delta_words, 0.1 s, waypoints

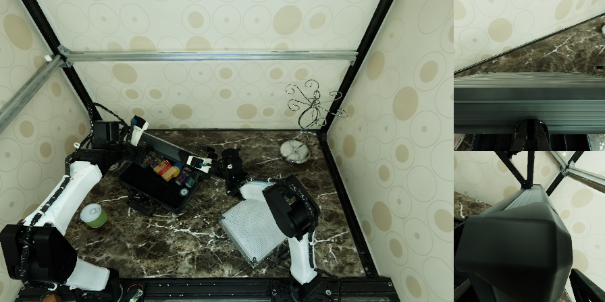R -133 702 536, -90 8 42, 31 -57 76, 89. L -282 643 545, 37 62 69, 88 0 -47, 9. Camera 892, 1 77 64, 100 -1 0

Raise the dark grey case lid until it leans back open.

R down 1 away 4 cw 2 close 14 L left 1 down 6 near 1 tipnear 1 ccw 1 close 5
